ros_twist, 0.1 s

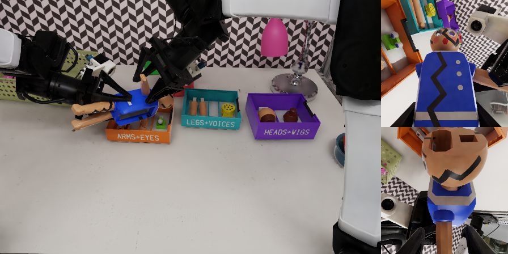R 326 43 176, -3 69 -72, -76 -49 -44, 51. L 320 93 131, -1 -94 -34, -28 -33 90, 60. Camera -157 -24 480, 76 -5 -65, -4 -100 3

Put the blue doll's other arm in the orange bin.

right_twist: {linear: {x: -0.009, y: -0.002, z: -0.004}, angular: {x: 0.00, y: 0.00, z: 0.00}}
right_gripper: {position: 0.052}
left_twist: {linear: {x: 0.000, y: 0.000, z: 0.000}, angular: {x: 0.00, y: 0.00, z: 0.00}}
left_gripper: {position: 0.019}
